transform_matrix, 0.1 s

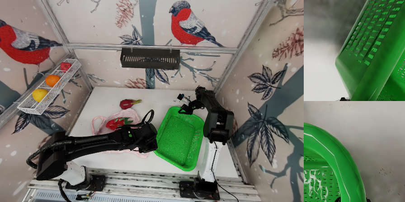R 456 -235 97, 9 64 -76, 91 -36 -19, 20. L 180 -60 118, 15 -48 -86, 14 -86 50, 20. Camera -55 -59 814, 64 4 -77, 6 -100 0
right matrix: 0.393 0.915 0.092 0.456 0.677 -0.356 0.644 -0.235 0.622 -0.191 -0.760 0.097; gripper: 0.020
left matrix: 0.978 0.139 0.154 0.180 0.197 -0.855 -0.479 -0.060 0.065 0.499 -0.864 0.118; gripper: 0.020

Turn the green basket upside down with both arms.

right matrix: 0.375 0.897 0.233 0.463 0.558 -0.420 0.716 -0.260 0.740 -0.139 -0.658 0.151; gripper: 0.017
left matrix: 0.986 0.011 0.167 0.189 0.067 -0.940 -0.335 -0.052 0.154 0.341 -0.927 0.156; gripper: 0.000
